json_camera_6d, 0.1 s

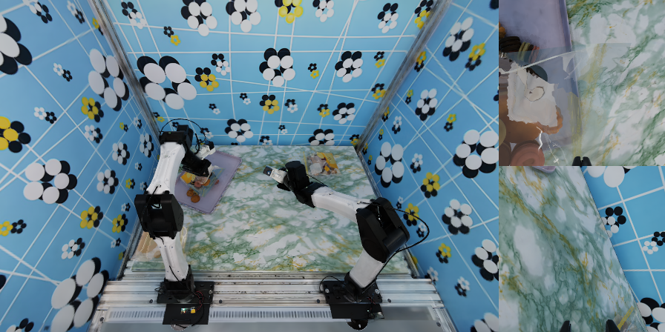R 145 28 930, -23 -31 92, 39 -90 -20, 24. L -181 35 858, 34 48 81, 84 22 -49, 2. Camera 886, -1 -63 -77
{"right": {"position": [0.145, 0.028, 0.930], "rotation": [-0.891, -0.311, -0.330, 0.388, -0.899, -0.203], "gripper": 0.024}, "left": {"position": [-0.181, 0.035, 0.858], "rotation": [0.417, -0.848, 0.327, 0.842, 0.225, -0.491], "gripper": 0.002}}

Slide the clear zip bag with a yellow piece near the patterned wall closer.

{"right": {"position": [0.179, 0.019, 0.964], "rotation": [-0.752, -0.616, -0.234, 0.636, -0.771, -0.014], "gripper": 0.023}, "left": {"position": [-0.228, 0.014, 0.883], "rotation": [0.408, -0.859, 0.309, 0.867, 0.258, -0.425], "gripper": 0.000}}
